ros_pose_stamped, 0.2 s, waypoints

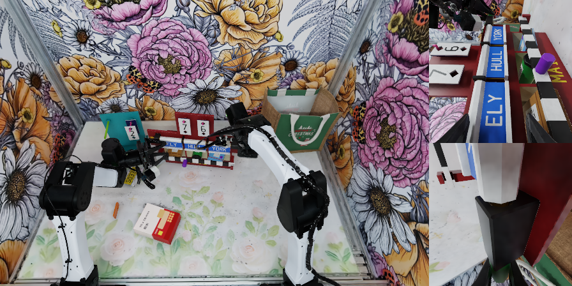R 446 -203 179, 46 -26 -85, 86 -11 50, 17. L 464 124 146, 35 -94 -1, -2 0 -100, 63. Camera -135 -58 885, 65 -1 -76, -1 -100 1
right_pose: {position: {x: 0.4463, y: -0.2026, z: 0.1795}, orientation: {x: 0.739, y: 0.614, z: 0.099, w: 0.258}}
right_gripper: {position: 0.0174}
left_pose: {position: {x: 0.4635, y: 0.1237, z: 0.1455}, orientation: {x: -0.135, y: 0.698, z: -0.693, w: 0.120}}
left_gripper: {position: 0.0631}

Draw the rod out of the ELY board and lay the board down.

right_pose: {position: {x: 0.4468, y: -0.2027, z: 0.1786}, orientation: {x: 0.740, y: 0.611, z: 0.102, w: 0.262}}
right_gripper: {position: 0.0060}
left_pose: {position: {x: 0.4797, y: 0.0989, z: 0.1602}, orientation: {x: -0.127, y: 0.693, z: -0.698, w: 0.132}}
left_gripper: {position: 0.0636}
